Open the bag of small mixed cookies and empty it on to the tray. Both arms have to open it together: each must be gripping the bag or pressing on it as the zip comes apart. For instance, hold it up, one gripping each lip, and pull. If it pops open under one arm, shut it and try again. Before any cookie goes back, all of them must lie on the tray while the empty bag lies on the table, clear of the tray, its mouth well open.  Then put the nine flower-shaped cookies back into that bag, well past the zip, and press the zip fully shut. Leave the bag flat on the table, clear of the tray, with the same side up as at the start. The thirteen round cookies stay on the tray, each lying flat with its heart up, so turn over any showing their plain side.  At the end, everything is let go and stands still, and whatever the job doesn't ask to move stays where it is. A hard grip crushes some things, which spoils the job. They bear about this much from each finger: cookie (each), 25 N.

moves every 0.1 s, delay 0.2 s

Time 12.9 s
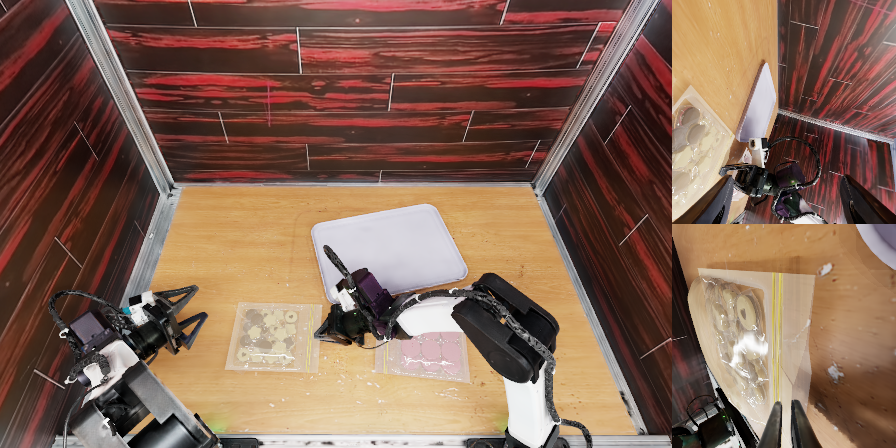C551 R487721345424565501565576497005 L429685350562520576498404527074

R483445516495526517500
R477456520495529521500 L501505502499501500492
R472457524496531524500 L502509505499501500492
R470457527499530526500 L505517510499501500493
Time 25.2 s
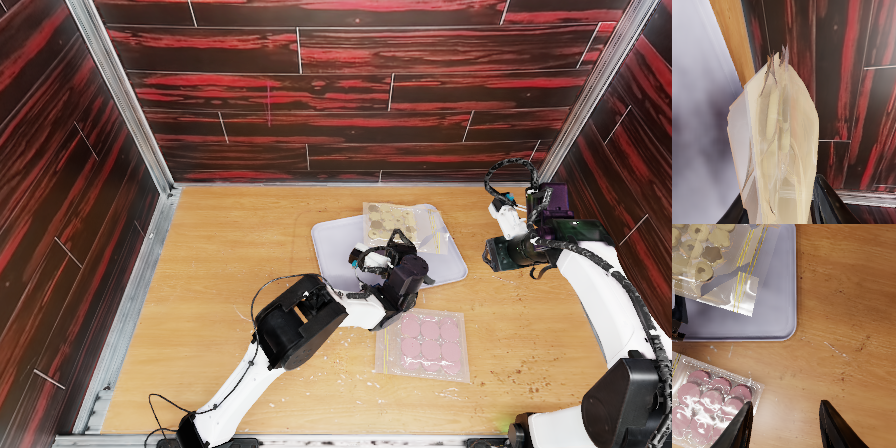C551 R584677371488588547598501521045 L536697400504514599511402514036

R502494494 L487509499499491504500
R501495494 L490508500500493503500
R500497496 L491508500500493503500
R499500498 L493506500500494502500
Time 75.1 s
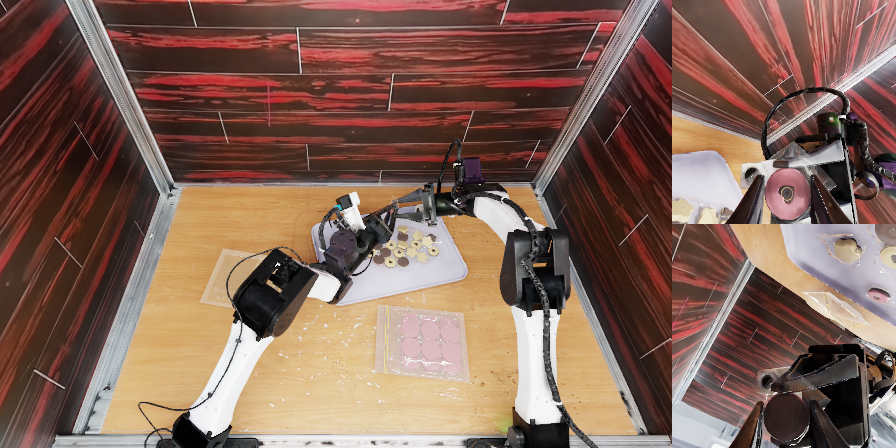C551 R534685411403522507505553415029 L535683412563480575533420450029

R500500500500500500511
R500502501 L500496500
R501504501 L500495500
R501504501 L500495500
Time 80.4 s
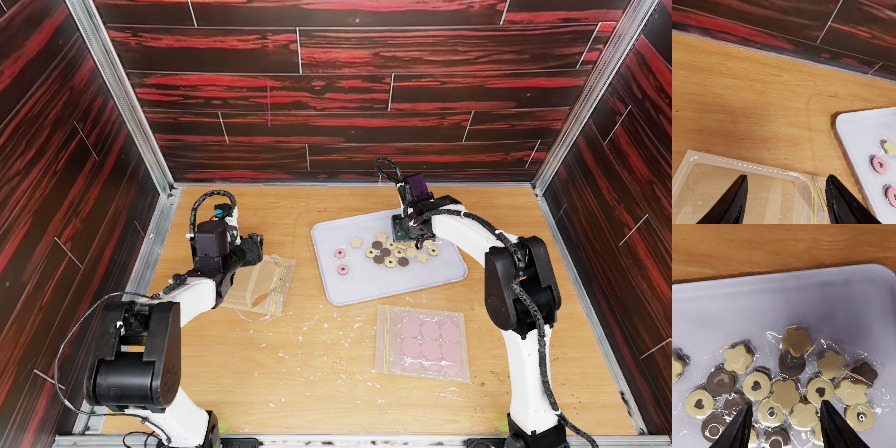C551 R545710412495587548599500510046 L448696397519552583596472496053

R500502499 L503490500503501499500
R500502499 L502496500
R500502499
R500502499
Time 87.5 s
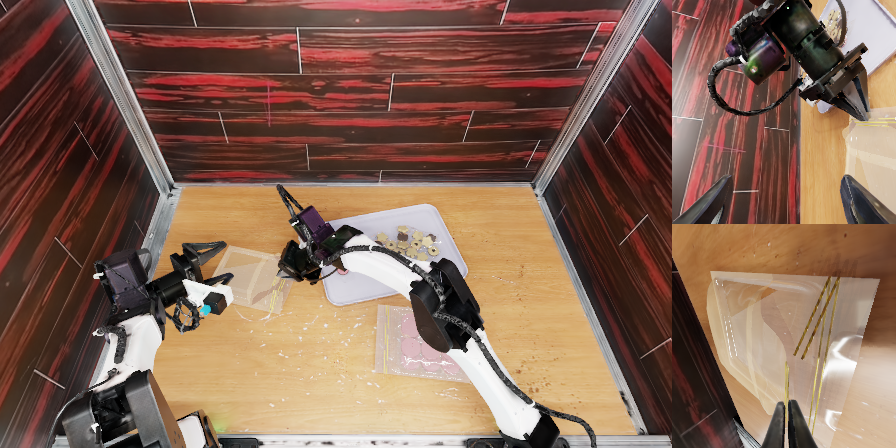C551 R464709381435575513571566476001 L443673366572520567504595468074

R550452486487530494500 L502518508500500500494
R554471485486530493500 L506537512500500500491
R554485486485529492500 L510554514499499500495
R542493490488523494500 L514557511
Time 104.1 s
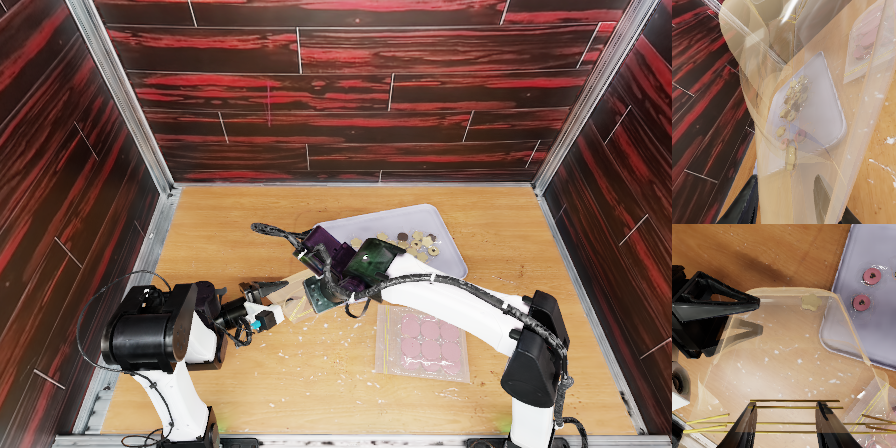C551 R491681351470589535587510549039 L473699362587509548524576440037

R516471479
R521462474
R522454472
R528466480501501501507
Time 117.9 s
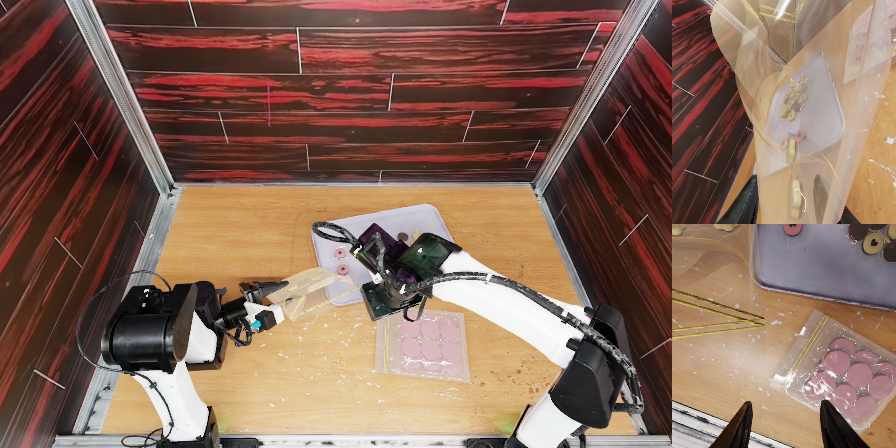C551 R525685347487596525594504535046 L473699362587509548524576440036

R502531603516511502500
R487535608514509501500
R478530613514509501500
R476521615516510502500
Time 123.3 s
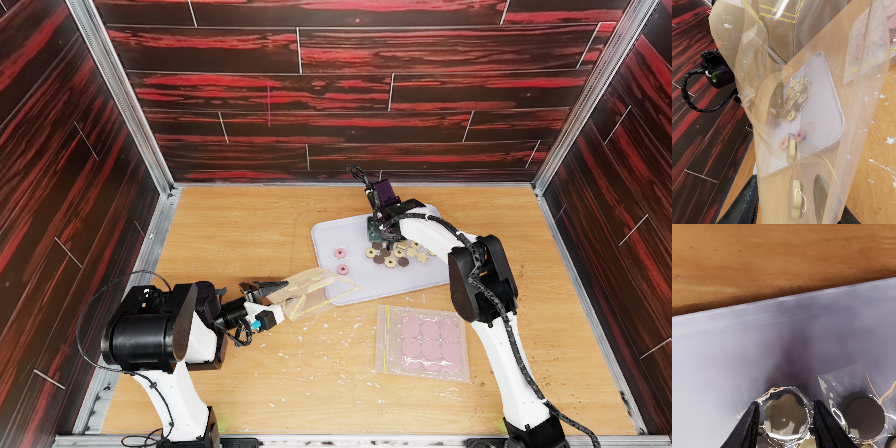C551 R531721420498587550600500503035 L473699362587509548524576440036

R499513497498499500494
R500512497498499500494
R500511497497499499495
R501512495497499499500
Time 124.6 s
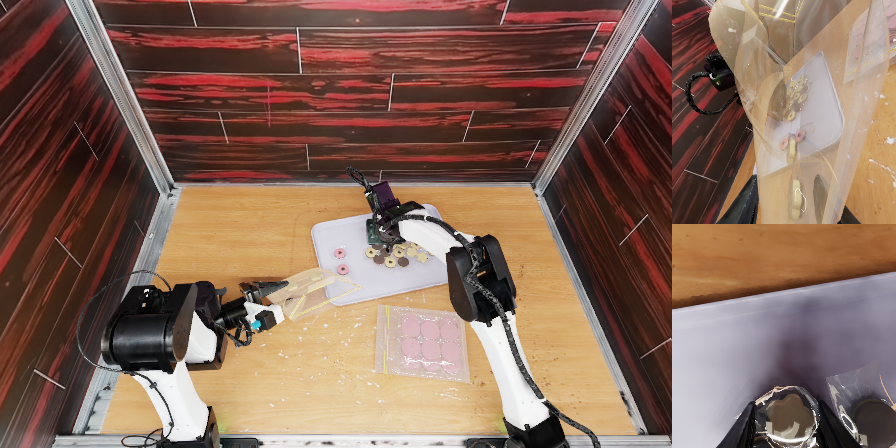C551 R531723420497587549600501505040 L473699362587509548524576440036

R501491499
R501481500
R501471501
R501462501
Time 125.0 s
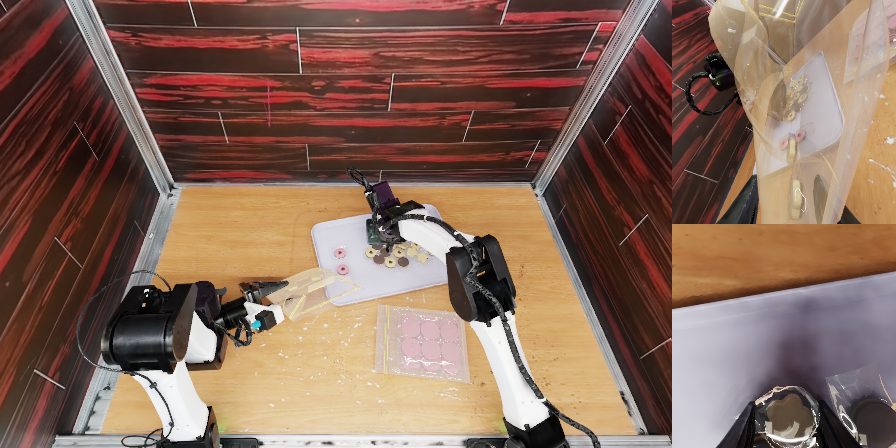C551 R531723420497588548600501505040 L473699362587509548524576440036

R499458502504500501507
R497455504507500502507
R497458504508500503500
R496457505509501504500
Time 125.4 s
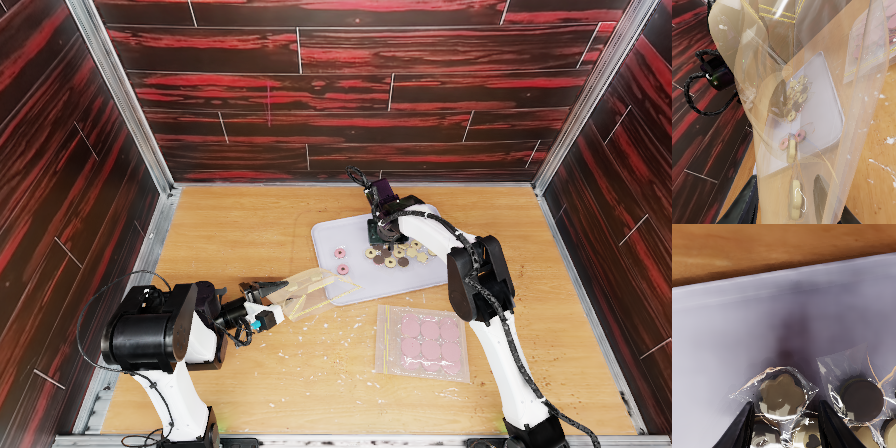C551 R532722416500591541600497505044 L473699362587509548524576440036

R496456507510501504500
R495455508511501505500
R494454510511500505500
R494454511512500505500
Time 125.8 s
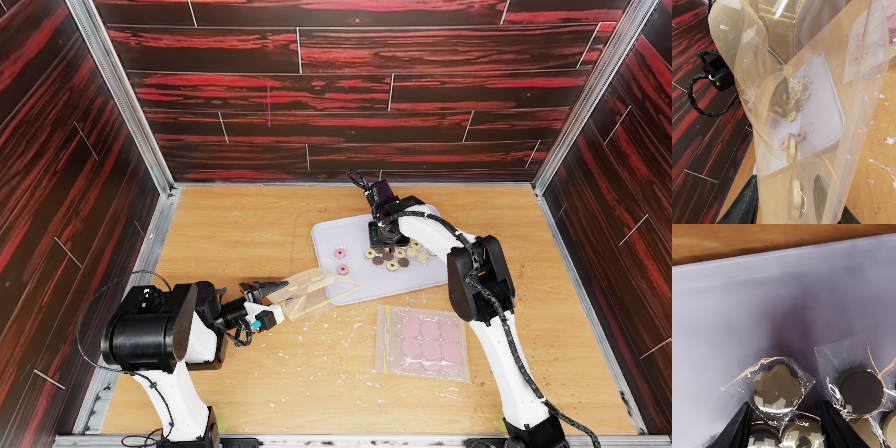C551 R533723415502592539600496505046 L473699362587509548524576440036

R493454512512500505500
R493454512512501505500
R493455513512501505500
R493462512510500504500
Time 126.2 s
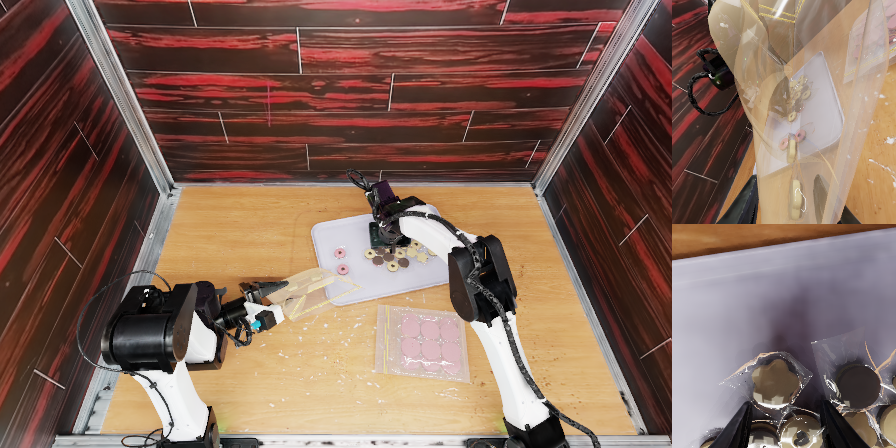C551 R534723414502592539600496505046 L473699362587509548524576440036

R495474508508500503500
R497488504504500501500
R499499502
R500504499
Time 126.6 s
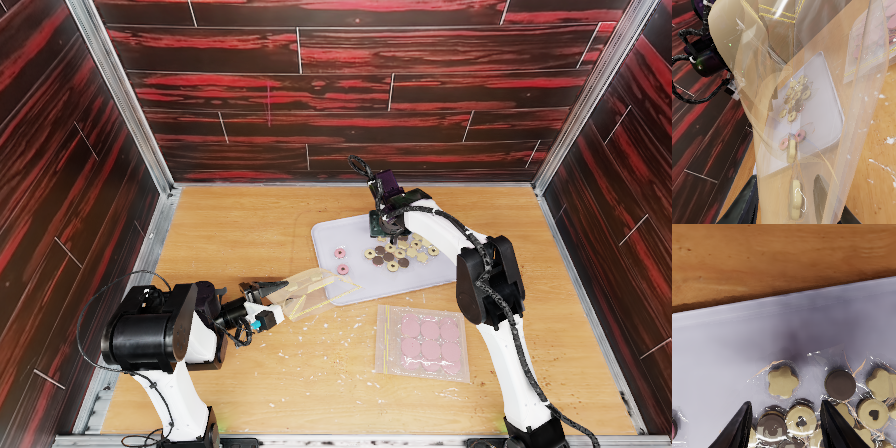C551 R532711417498588548600500504046 L473699362587509548524576440036

R501505499
R501505499
R501505499
R501505499
R500504499
R501504499
R501504499
R501504499
R500508501
R500511502
R499514504
R499516505
R499516506
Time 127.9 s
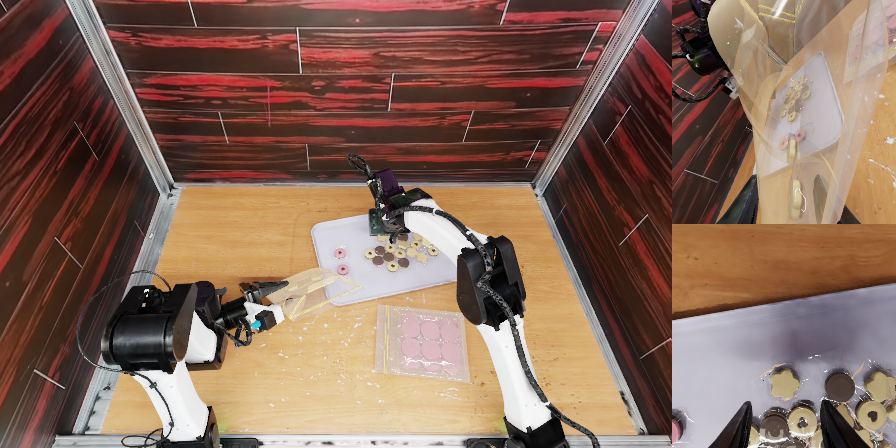C551 R532711418498587549600500504046 L473699362587509548524576440036

R498512508
R498509510
R498505510
R498504508
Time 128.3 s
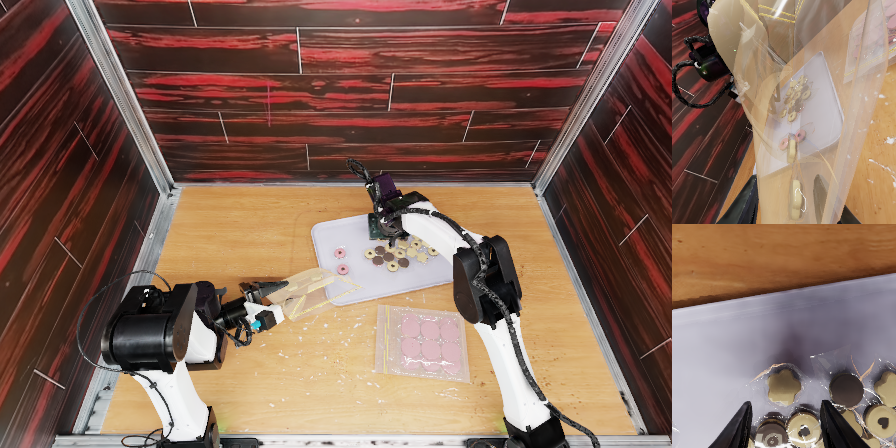C551 R532715417499588547600499504046 L473699362587509548524576440036

R499502507
R499502507
R499502507
R499502507
R500502505
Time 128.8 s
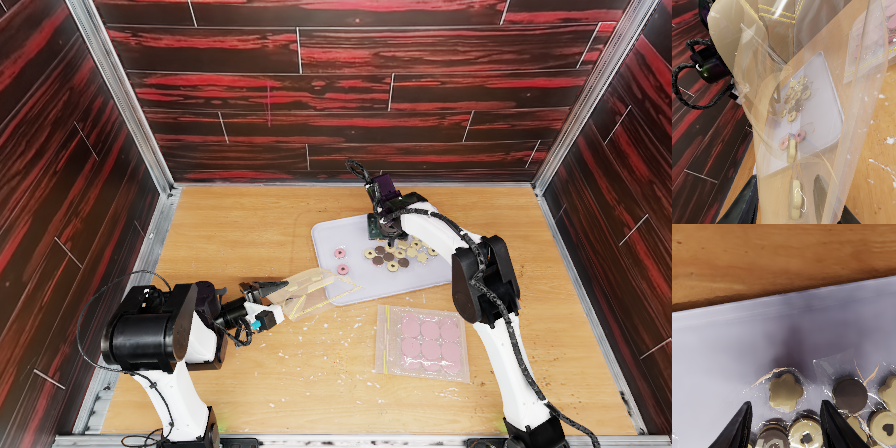C551 R531716418499588547600499504046 L473699362587509548524576440036

R501502503
hold
hold
hold
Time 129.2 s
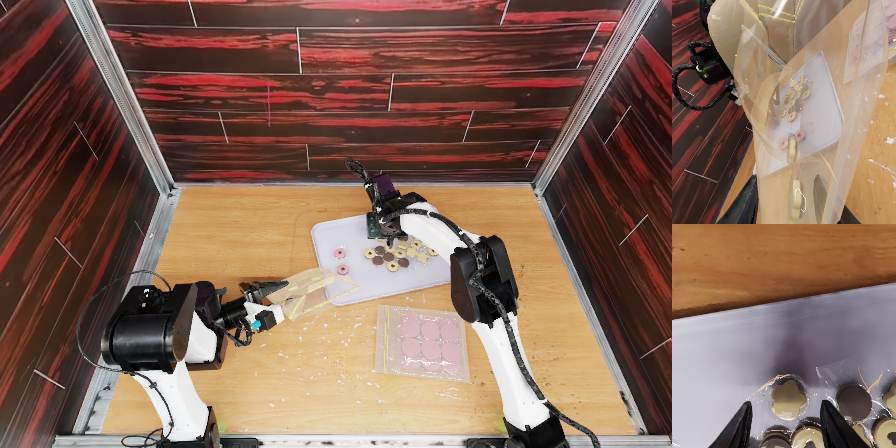C551 R531716419498588548600500504046 L473699362587509548524576440036

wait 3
R501506500
R502512502
R501518501
R501523499
R502522497
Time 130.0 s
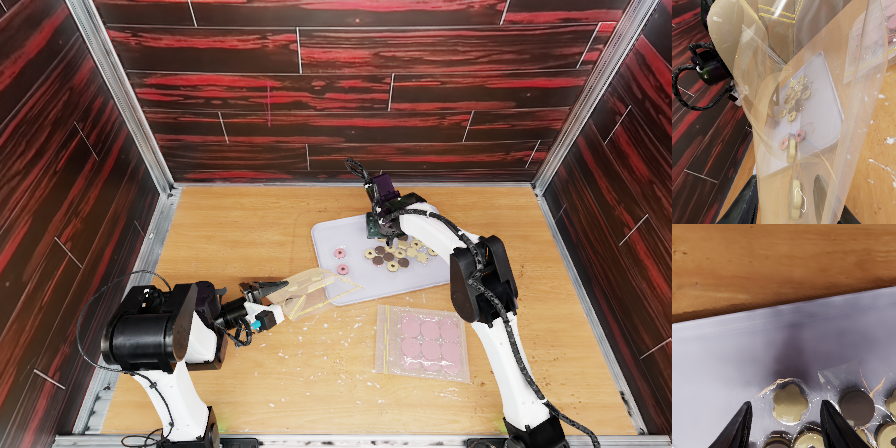C551 R530717420498587549600500505046 L473699362587509548524576440036

R503519497
R502512498
R502508498
R502506497499500500495
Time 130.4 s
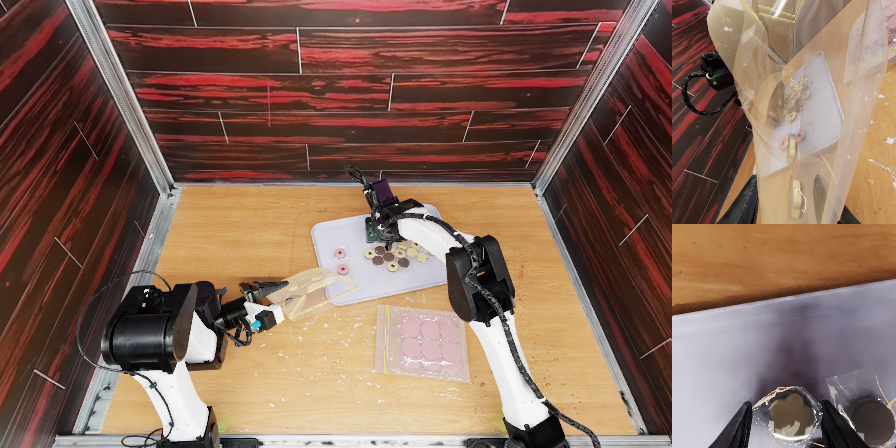C551 R530722420498587549600500505046 L473699362587509548524576440036

R503506497498500500495
R503506496498500500494
R503506496498500500494
R503506496498500499494
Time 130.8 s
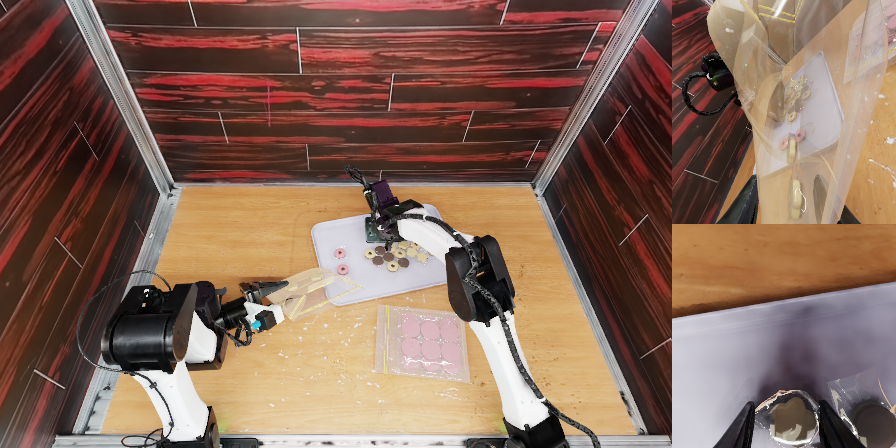C551 R530722421497587550600500505042 L473699362587509548524576440036

R503504497499500500494
R502502498499500500494
R502502498499500499494
R503502497498500499494
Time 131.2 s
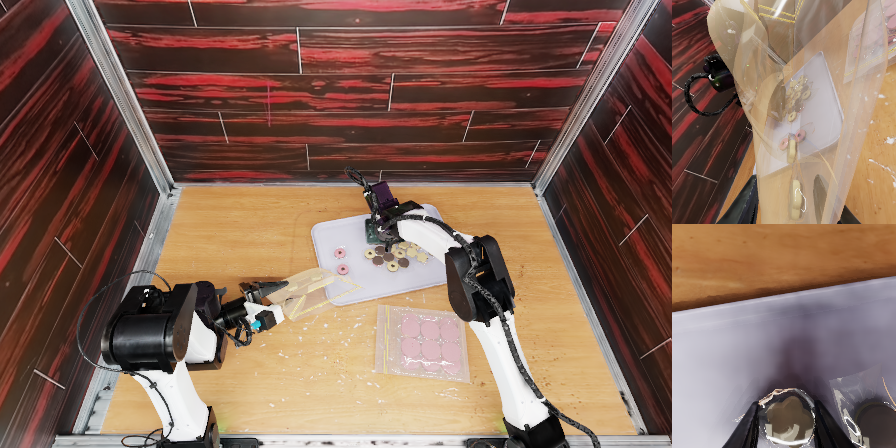C551 R530723420497587549600501505034 L473699362587509548524576440036

R504502497498500499494
R504502497498500499494
R504502497498500499495
R504501497499501499495
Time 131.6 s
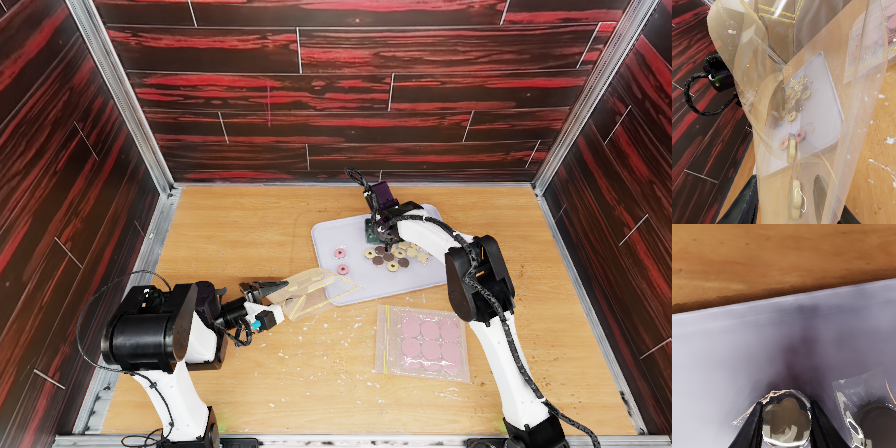C551 R530723420496587549600501505029 L473699362587509548524576440036

R504501497499501499507
R504502497
R503502497
R503502497
R503501498
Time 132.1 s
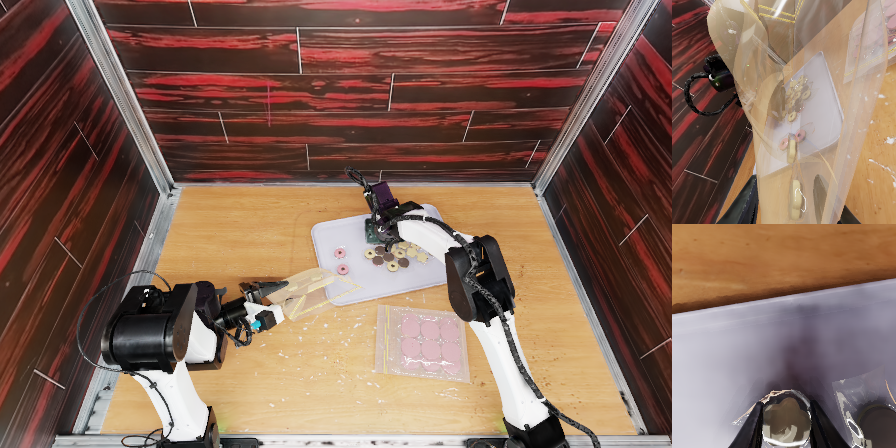C551 R530723420496587550600501505029 L473699362587509548524576440036

R503501498
R503501499
R502501499
R502501499
R502501499
R502501499
R502501499
R502501499
R502501499
R502501499
R502501499
R502490499
R501478499
R500467499
R496457502
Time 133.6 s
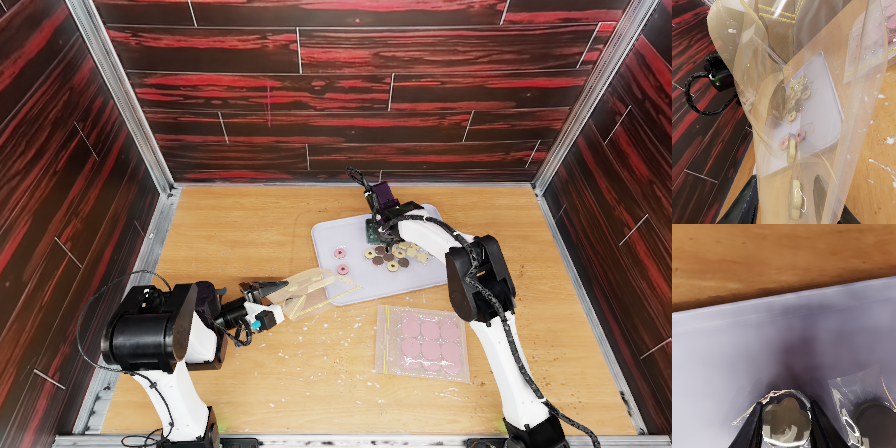C551 R531723420497587549600500505029 L473699362587509548524576440036

R491446494504497503500
R485434489507495505500
R482428463508492507500
R481425441509489509500
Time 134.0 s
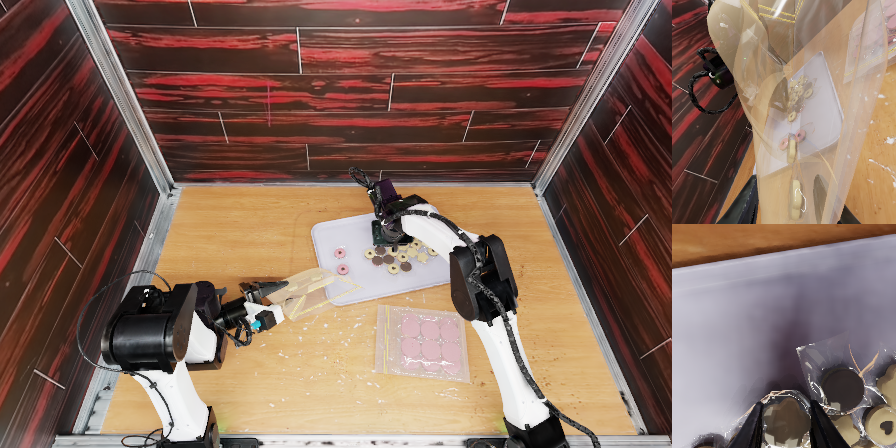C551 R536721414504592539600494503029 L473699362587509548524576440036

R478427422508487510500
R470427420510485512500
R466427421509484513500
R468430418507484513500
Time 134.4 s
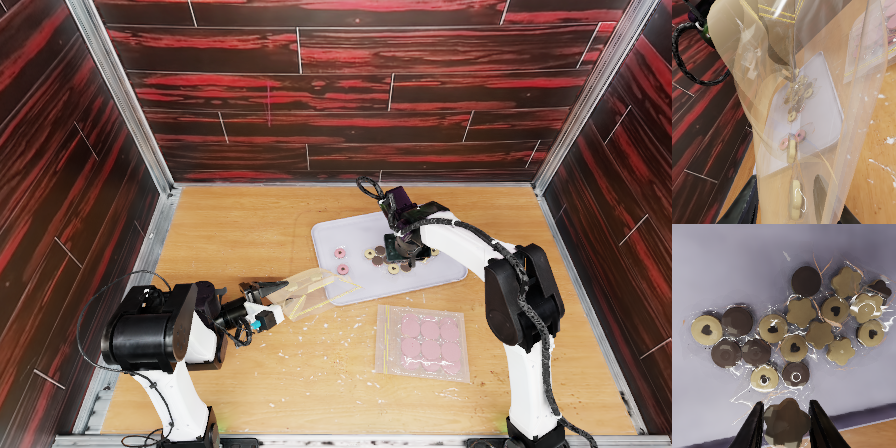C551 R541707389504594534599492509029 L473699362587509548524576440036

R453431421503483513500
R438434422500482513500
R412442437497480512500
R395446451494480512500
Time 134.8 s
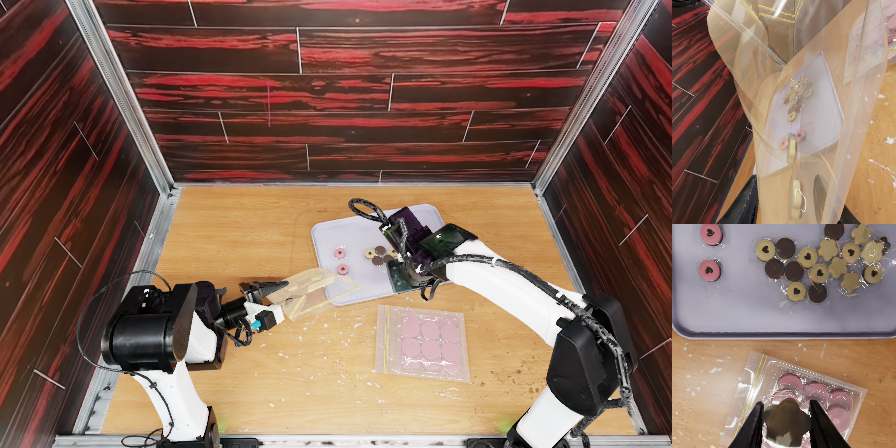C551 R535689361496594535597496524029 L473699362587509548524576440036

R399455469495484512500
R412469476494487510500
R446482481495492508500
R467484487497495509500
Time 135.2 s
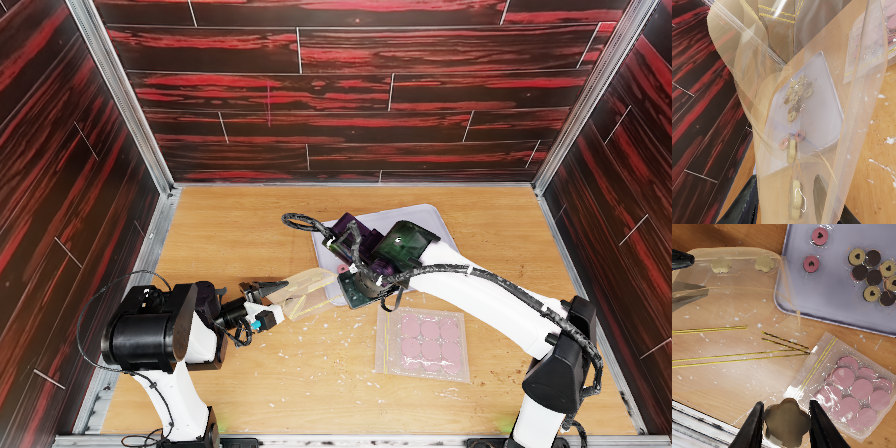C551 R508675347485595528590501543029 L473699362587509548524576440036

R479485491499497509500
R478483494500497511500
R475482497502497512500
R473482498503497513500
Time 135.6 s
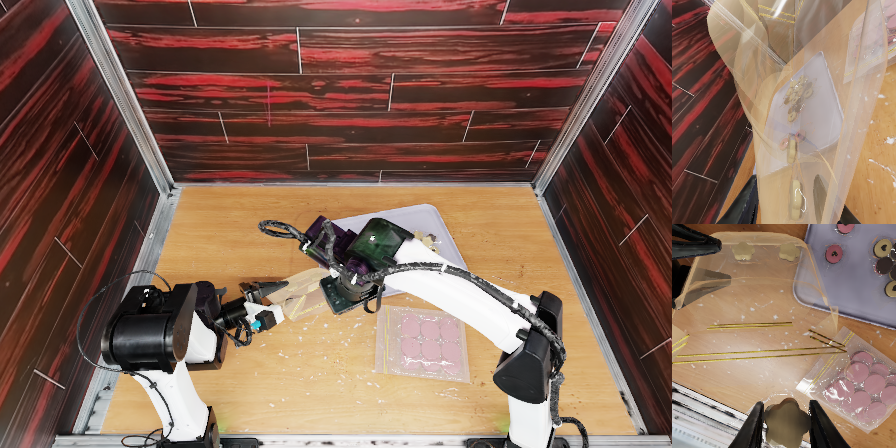C551 R503675344488597522589501545029 L473699362587509548524576440036

R475484499503497512500
R480489500502497509500
R487492501502498506500
R493495502502499504500
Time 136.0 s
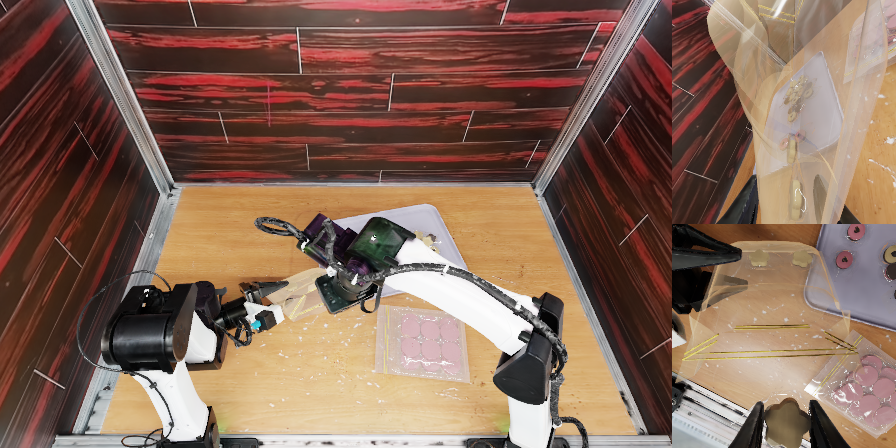C551 R499673343481596522588506547029 L473699362587509548524576440036

R497499502
hold
R502501499
R503501499
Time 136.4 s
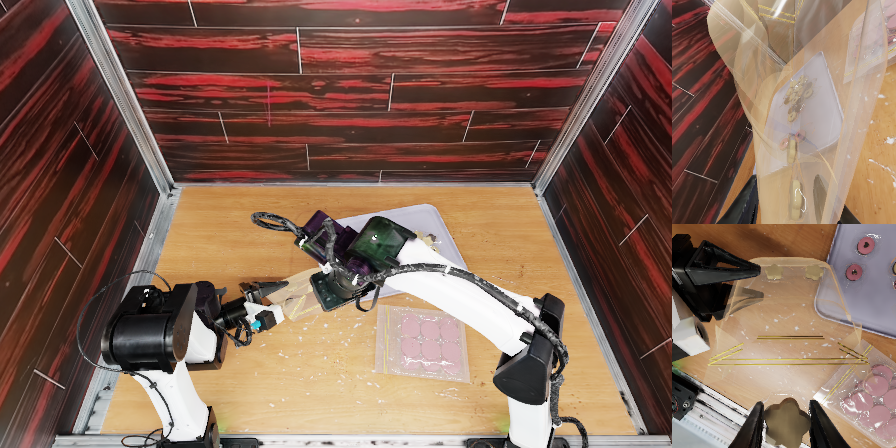C551 R496671344476594524587510548029 L473699362587509548524576440036

R503501499
R503501499
R503501499
R503501499
R502500499
R502499500
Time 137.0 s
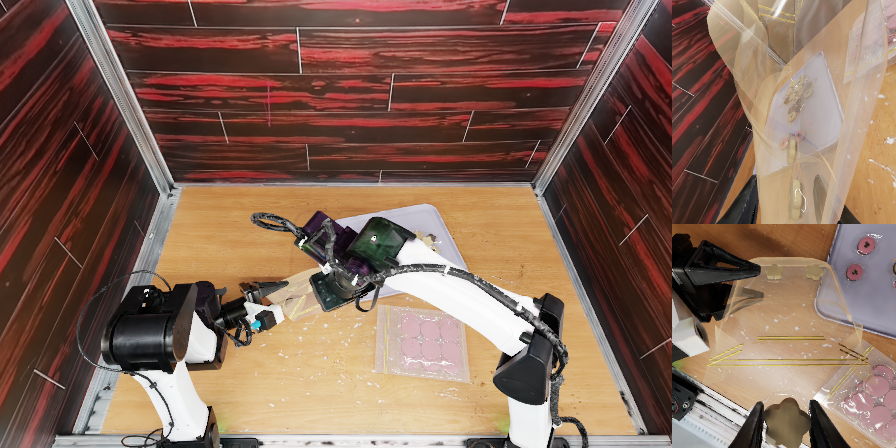C551 R496671344476594524587510548029 L473699362587509548524576440036

R501498500
R501497500
R496510508
R490522516
R487529520
R484532523
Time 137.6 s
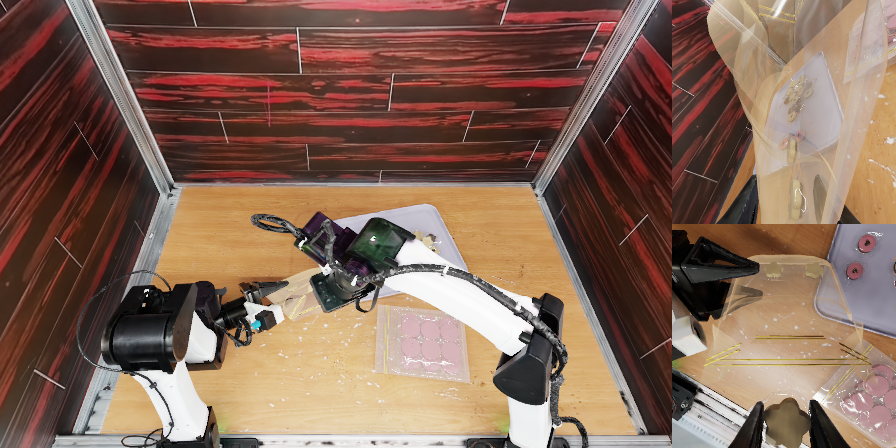C551 R496672344477594523587509548029 L473699362587509548524576440036

R484532522
R487530521
R491522515499501500514
R494516511499501500509
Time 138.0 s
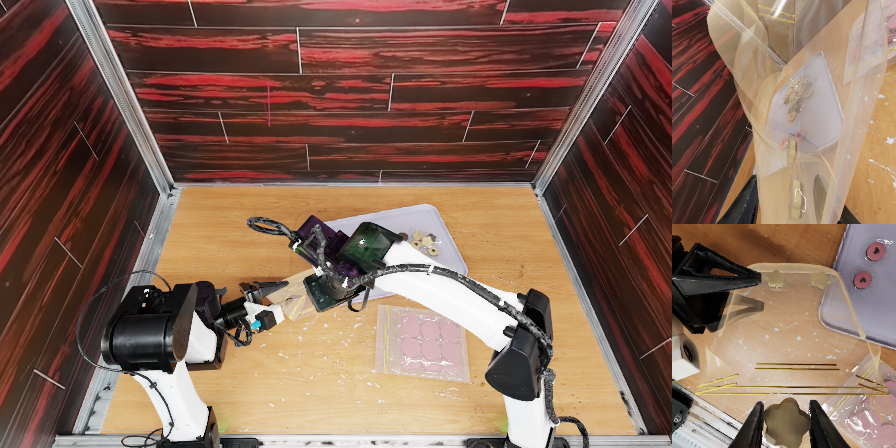C551 R492678347476594524587509549029 L473699362587509548524576440036

R496513508498501500505
R497514508
R498514507
R498514507
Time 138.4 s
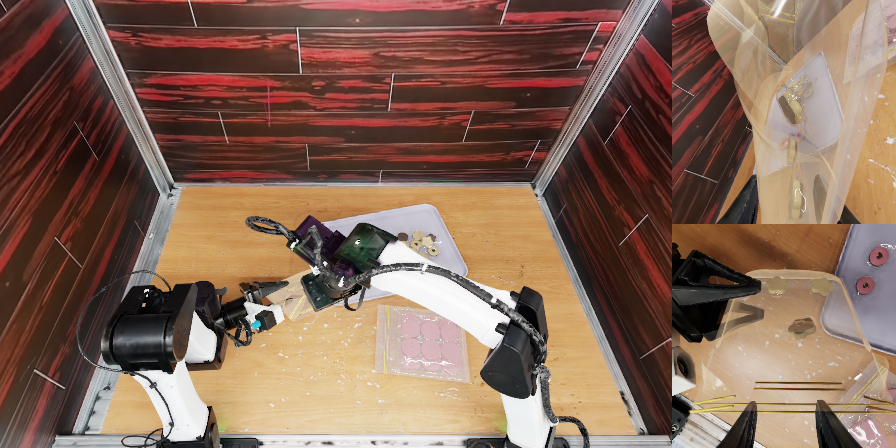C551 R491679349475594525586510549039 L473699362587509548524576440036

R498512506
R501504500
R503494495
R509480487
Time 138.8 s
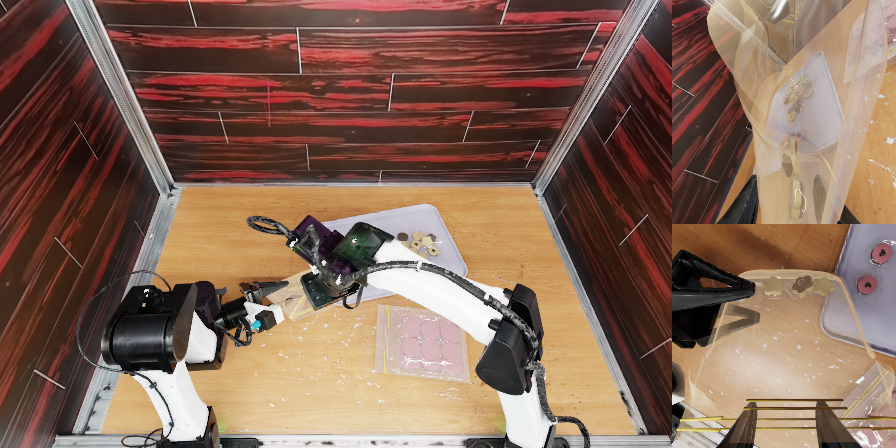C551 R491682350476594524587510548039 L473699362587509548524576440036

R515470480
R519460475
R521451473
R527461480502498502507
